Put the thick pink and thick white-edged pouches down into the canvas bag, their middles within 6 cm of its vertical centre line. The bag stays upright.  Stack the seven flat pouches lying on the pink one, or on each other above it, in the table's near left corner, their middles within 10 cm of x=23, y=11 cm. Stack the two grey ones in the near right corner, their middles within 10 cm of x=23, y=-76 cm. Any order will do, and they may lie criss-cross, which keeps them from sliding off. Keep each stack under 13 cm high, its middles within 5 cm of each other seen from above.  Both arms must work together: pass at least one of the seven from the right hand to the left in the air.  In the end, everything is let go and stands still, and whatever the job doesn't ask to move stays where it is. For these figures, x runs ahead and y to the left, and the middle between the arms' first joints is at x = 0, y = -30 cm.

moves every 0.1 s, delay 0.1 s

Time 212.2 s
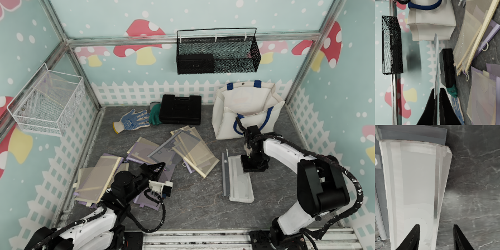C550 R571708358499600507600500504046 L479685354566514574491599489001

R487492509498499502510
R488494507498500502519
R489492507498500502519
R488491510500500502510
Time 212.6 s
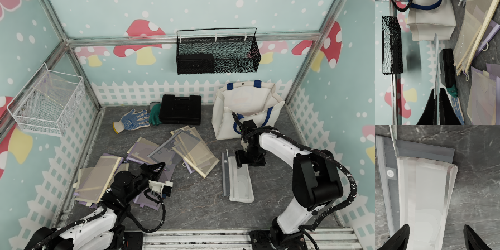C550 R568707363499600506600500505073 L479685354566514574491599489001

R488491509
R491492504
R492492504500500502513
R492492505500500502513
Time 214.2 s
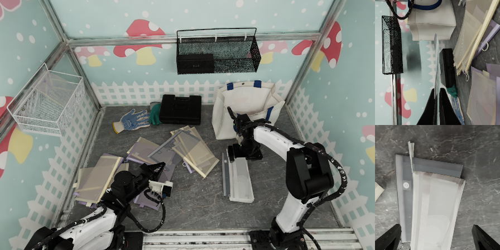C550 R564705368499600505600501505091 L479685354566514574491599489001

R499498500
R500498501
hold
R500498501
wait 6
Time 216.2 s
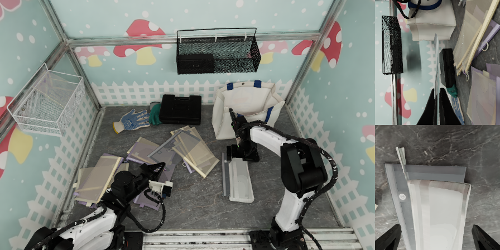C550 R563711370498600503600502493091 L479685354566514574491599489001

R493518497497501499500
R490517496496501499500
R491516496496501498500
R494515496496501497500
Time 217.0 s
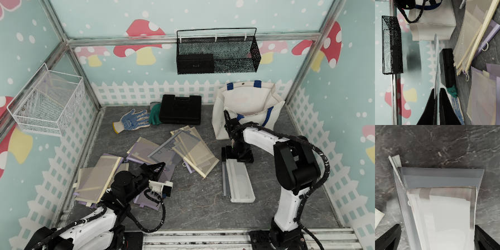C550 R558714370501600503600499493091 L479685354566514574491599489001

R507517496496502489500
R507518497496502488500
R506518496496501490500
R506516495496501492500
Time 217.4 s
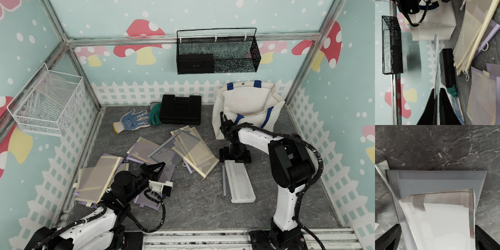C550 R557717371509600502599491492091 L479685354566514574491599489001

R507514495496501494495
R507512495497501495495
R506512495497500496500
R506512495496500496500
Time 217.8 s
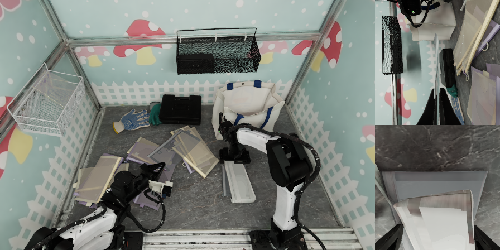C550 R557717370511599502599490492087 L479685354566514574491599489001

R506512495496500496500
R505511495497500496500
R505510495497500496486
R505509495497500497486
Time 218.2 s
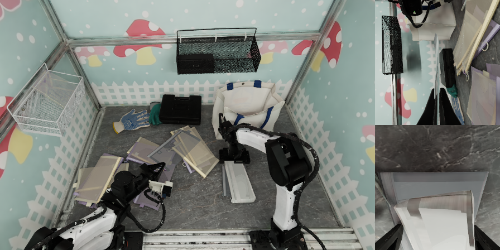C550 R558718371511599501599489492084 L479685354566514574491599489001

R506509495497500497491
R503509495497500499500
R502509495497500499500
R502509495497500499500
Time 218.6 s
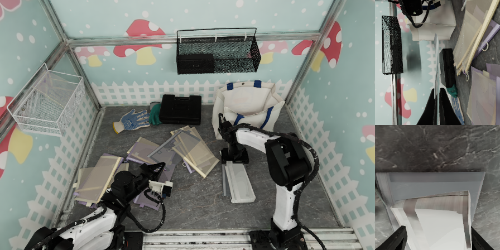C550 R558718370513599502599487492073 L479685354566514574491599489001

R502509495497500499489
R502509495497500499489
R501509495497500500493
R500510496497500501500
R499510495497500501500
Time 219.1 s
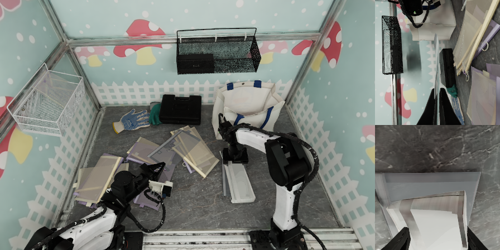C550 R559717370515599502599485492063 L479685354566514574491599489001

R499509495497500501500
R499509495497500501500
R499510495497500501500
R498510495497500501500
R499509495497500501500
R499510495497500501500
R498510495497500501500
R498510495497500501500
R498509495497500501500
R499509495497500501500
R499509495497500501500
R505509494497500501500
R511509493497500501500
R516509491497500501500
R520508489497500501500
R524508487497500500500
R526507486496499498500
R523507487495499497500
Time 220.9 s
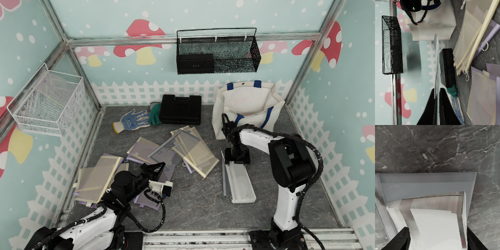C550 R561718370511599503599489491063 L479685354566514574491599489001

R518507487495498496500
R515498488495499496500
R514489488495499496500
R513483488495499496512
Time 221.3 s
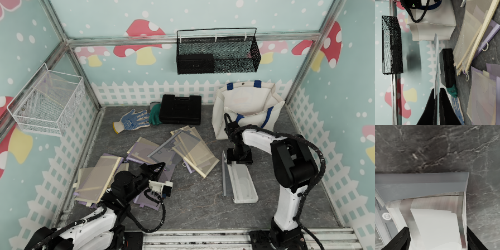C550 R563718370511599503599490491063 L479685354566514574491599489001

R511477488496499496512
R506475491497498498524
R502474496500498499517
R500476499502498500509
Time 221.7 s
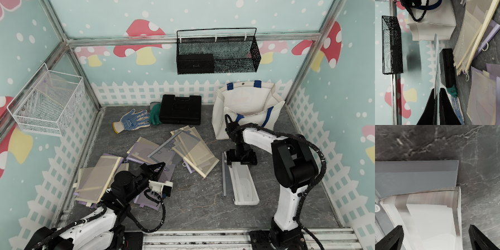C550 R566715367515599496598485491091 L479685354566514574491599489001

R500479501503499501500
R500482501503499501500
R500484502503499502500
R500484503503499502500
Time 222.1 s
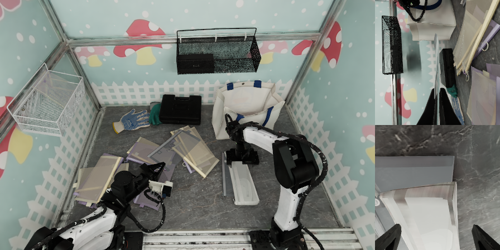C550 R566714366515599495598484491091 L479685354566514574491599489001

R499484504504499502500
R499486504503499502500
R499491502
R500498500
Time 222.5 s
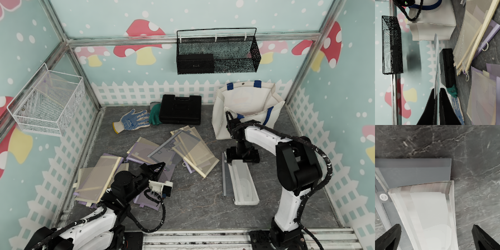C550 R566710367514599499599486491091 L479685354566514574491599489001

R500502498
R500502499
R499502499
R499502499
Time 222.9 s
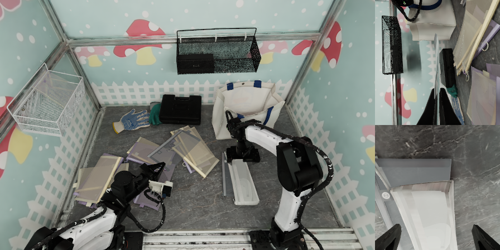C550 R566710367514599499599486492091 L479685354566514574491599489001

R500502499
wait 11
R495502496500495499500
R490502492500490499500
R489506494501489499500
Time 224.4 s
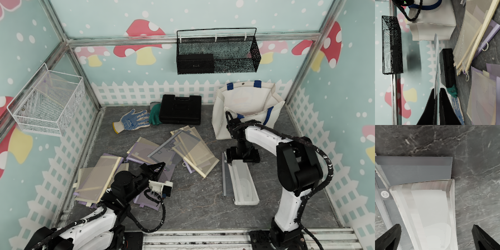C550 R565710366514599498599486493091 L479685354566514574491599489001

R488507498502489500500
R492507504504493500500
R495507506504495500500
R496509506503497500500
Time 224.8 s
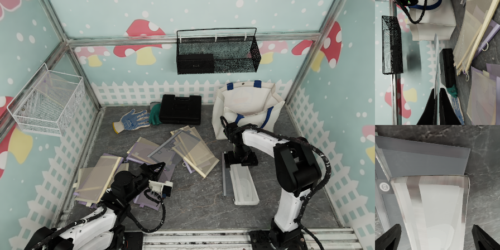C550 R563714364514599498599486502091 L479685354566514574491599489001

R496510505503498500500
R496508504502498500500
R497510503
R497510503
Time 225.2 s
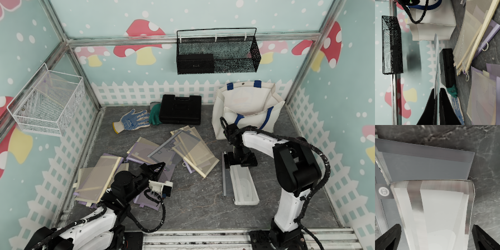C550 R563716365513599500599487502091 L479685354566514574491599489001

R497512502
R498513501
R498513502
R498512501
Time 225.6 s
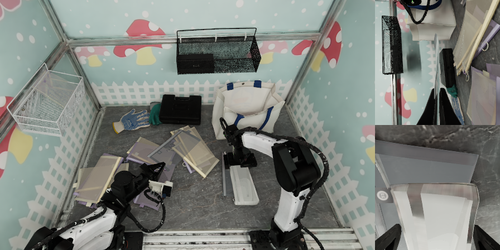C550 R563717365513599500599487502091 L479685354566514574491599489001

R498511501
R499511500
R499511500
R499511500
R499511500
R499510500499499498483
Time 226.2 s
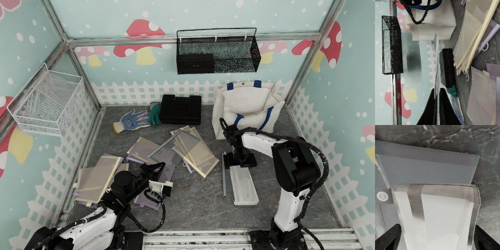C550 R563717365513599501599487503091 L479685354566514574491599489001

R499510500499499498483
R500509499499499498490
R500509499
R500509499
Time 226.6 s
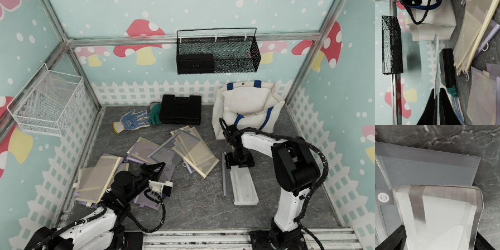C550 R563718365513599501599487503075 L479685354566514574491599489001

R500509498
R499509498499500499487
R499509498499500499487
R499510498499500499492
R496510498
